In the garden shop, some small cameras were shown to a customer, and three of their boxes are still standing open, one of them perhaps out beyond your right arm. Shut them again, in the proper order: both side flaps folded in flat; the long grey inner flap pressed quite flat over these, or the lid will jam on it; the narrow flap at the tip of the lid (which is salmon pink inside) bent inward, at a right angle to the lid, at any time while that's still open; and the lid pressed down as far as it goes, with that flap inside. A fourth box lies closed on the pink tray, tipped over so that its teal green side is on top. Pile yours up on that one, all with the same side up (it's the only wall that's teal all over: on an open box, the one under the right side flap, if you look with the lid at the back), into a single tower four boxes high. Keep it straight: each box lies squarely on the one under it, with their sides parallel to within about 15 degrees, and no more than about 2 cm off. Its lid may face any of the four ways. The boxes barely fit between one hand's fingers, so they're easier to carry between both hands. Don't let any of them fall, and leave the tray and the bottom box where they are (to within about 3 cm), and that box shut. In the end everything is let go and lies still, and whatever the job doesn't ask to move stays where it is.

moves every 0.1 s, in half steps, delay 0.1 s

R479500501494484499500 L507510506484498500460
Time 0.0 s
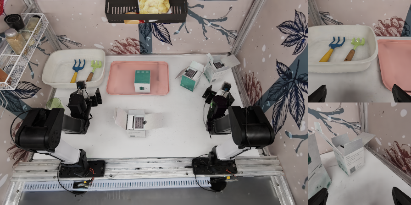C559 R590685387538517591591510460089 L418688389490525596600504509090

R458498504486468499500 L514518510467496500460
R441482504486454497500 L525492526463496499460
R431470506486446497500 L530464538467496498460
R425462511487442495500 L532456538466494498466
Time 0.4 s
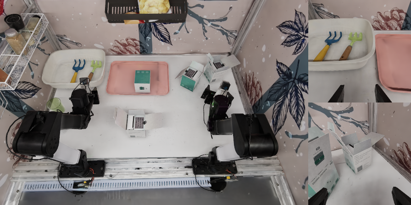C559 R585682387526519595596509472089 L422687392491536593600505508030

R421456514487438495500 L531462534461494499486
R419448513489438493500 L540464522459492500500
R418446509489436493500 L546460513459490500500
R422450506491440494500 L557476487459490500500
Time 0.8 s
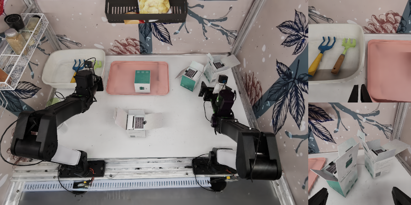C559 R575673389499521598600507499089 L430675401492547588600505507003

R429452504491442494500 L557492466459490500500
R438460500493452496500 L544506453463488501500
R445460497495456497500 L538510443465488502500
R450458496497460495500 L540508438468488503500
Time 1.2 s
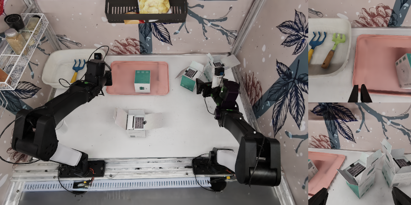C559 R565666390476524594597506524089 L442670399493560580600505506003

R453450497499460496500 L545502433471488501500
R464458497501470496500 L529500447479488501500
R466462498499470498500 L527498449479488501500
R464468497497468497500 L530498443477490501500
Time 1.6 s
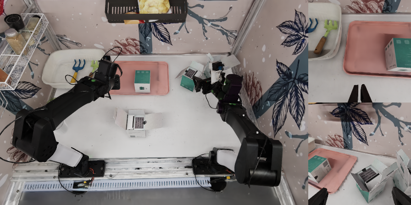C559 R559660390461524589592505539089 L452671390493569572600505505003

R461460501497466497500 L544494438477490503500
R469464501499472496500 L535494449481492502500
R467466498499472498500 L531498448481490504500
R466468496499470498500 L530500443479490503500
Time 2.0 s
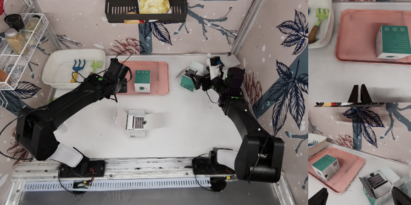C559 R555655391450526583586505551089 L461670382494576565600504504003

R461460499499466498500 L542496438477492503500
R468466496499472498500 L531494448481492502500
R467462498500472498500 L528494445481492504500
R467462498499472498500 L529498437477492503500
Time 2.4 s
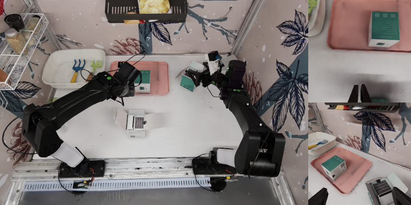C559 R551650392440526576579505561089 L469669374495582557600504504003

R464454504501470496500 L540496429475494502500
R471462501501476496500 L531498440479494501500
R466462498500474498500 L520500433477494503500
R461462499499472498500 L514500423475494502500
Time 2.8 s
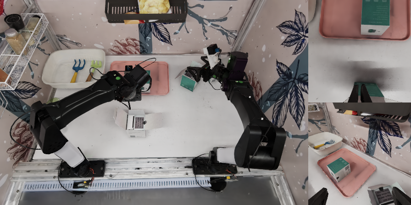C559 R548644394433527570573503569089 L477669366495587550600503503003

R458454502500468498500 L519496412473496502500
R466462498500474498500 L513496427477496501500
R473480492500480500500 L500498424477496503500
R480494487498486500500 L489500419477496503500
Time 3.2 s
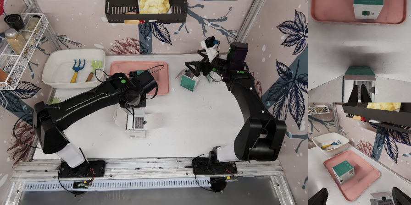C559 R544639396427527563565501576089 L483668355497591541600502502003

R484496490498490500500 L486496414475496502500
R487494493498492500500 L486492423479498501500
R487492493500492500500 L479486431484498500500
R489490493500492500500 L475484441487498501500
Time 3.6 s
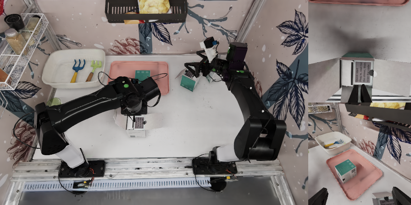C559 R543639395425528561563502577089 L484669345498595531600502501003

R491490496 L474486446489498502500
R495494497 L472490452489498504500
R497498497 L473494459491498504500
L472496462491500504500
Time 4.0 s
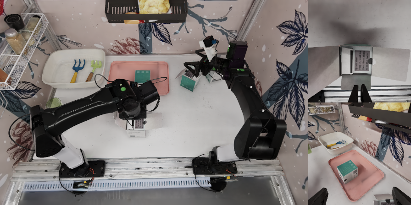C559 R542638395424528558561502579089 L484668339500596528600500501003

L473496465493500504500
L473494467493500504500
L474494469493500504500
L474496473494498507500
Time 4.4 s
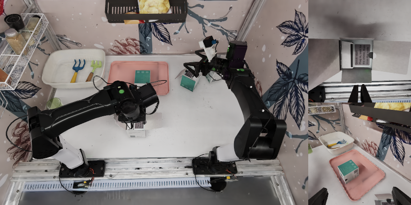C559 R542638394423528558561502579089 L483667335501597526600499500003

L474496479494498507500
L476496482496498507500
L475496486497498505500
L477496486497498505500
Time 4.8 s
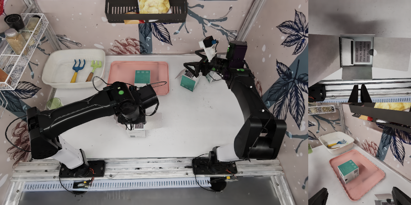C559 R542638394423528558561502579089 L483667334501597524600499499003

L477496486497498505500
L476496488497498505500
L480496489
L485498492
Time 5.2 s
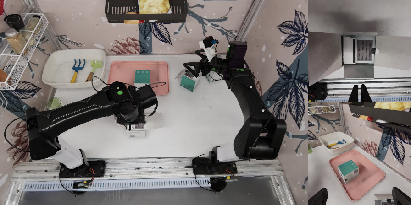C559 R542638394423528558561502579089 L482667333500597524600500500003

L493500496
hold
hold
hold
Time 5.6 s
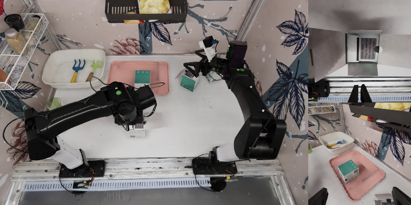C559 R542638394423528558561502579089 L480667332498597523600501500003

hold
L511518478501500496500
L523536456504498493500
L533548440505496489500
L531528464505494487500
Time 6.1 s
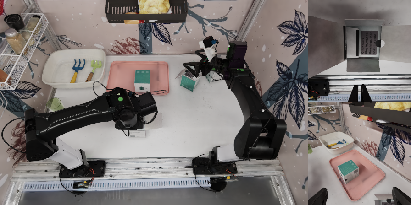C559 R542638394423528558561502579089 L481671326498598522600503498003

L528536484507494487500
L525550492507498489500
L518546494506500493500
L514550501505504495500
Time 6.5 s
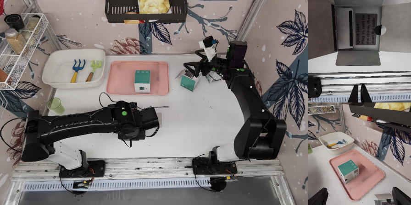C559 R542638394423528558561502579089 L482679320499598522600501498003

L510554511505504497500
L501536529504506501500
L503506548504506501500
L514486569505506497500
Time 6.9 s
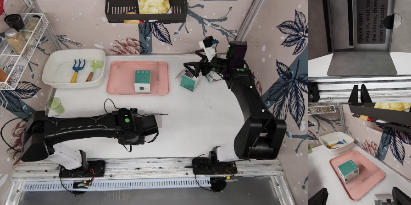C559 R542638394423528558561502579089 L481687320498598521600503497003

L520486579505508497500
L527498585505508495500
L528510589505508495500
L525526574503506495500
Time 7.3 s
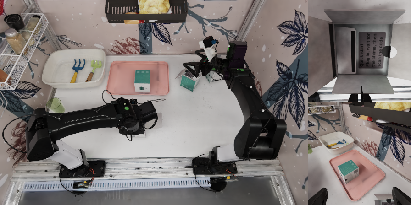C559 R542638394423528558561502579089 L481686331498597522600502499003

L522534561503504495500
L512528534502504499500
L497526512499504506500
L489484502496506509500
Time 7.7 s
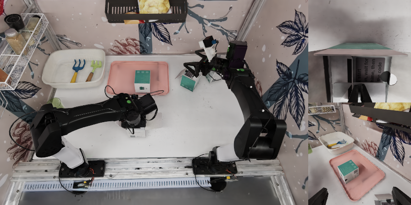C559 R542638394423528558561502579089 L482690339499597523600501499003

L485444501493508511500
L496414532496510507500
L509400564500510502500
L511436585500508500500
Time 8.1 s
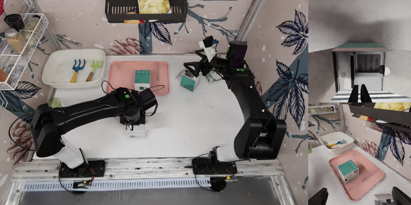C559 R542638394423528558561502579089 L482681341499597523600501498003

L508478586499508504500
L507504584499508504500
L511506566500508502500
L517518566503506497500
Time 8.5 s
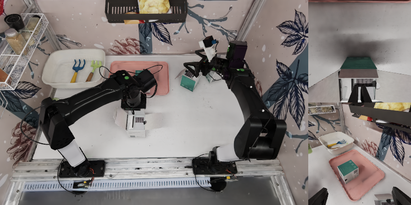C559 R542638394423528558561502579089 L483676354499597523600501498003

L523530569506504493500
L518554554505500495500
L512572534505498497500
L506554493502500500500
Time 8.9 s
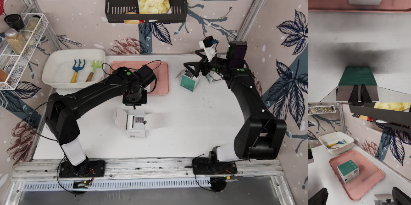C559 R542638394423528558561502579089 L483681361500597523600501499003

L504526468500498500500
L510508457505498495500
L515502448508498492500
L509514455508498492500
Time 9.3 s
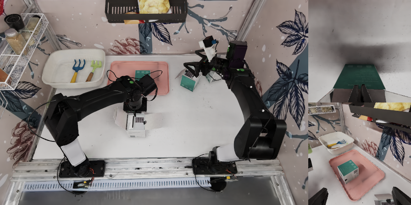C559 R542638394423528558561502579089 L483688354498598520600503498003

L507528471508498494500
L499528487504498499500
L493520496503498503500
L491484494501498506500
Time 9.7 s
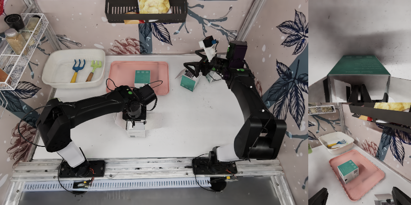C559 R542638394423528558561502579089 L483691347499598522600501498003

L488452491498498508500
L496424474499500504500
L508402465505500497500
L507426471505500495500
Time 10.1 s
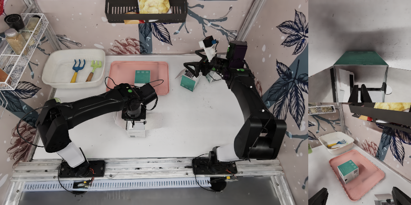C559 R542638394423528558561502579089 L482685345498598521600503498003

L497454485
L492482500
L494492509
L499490512
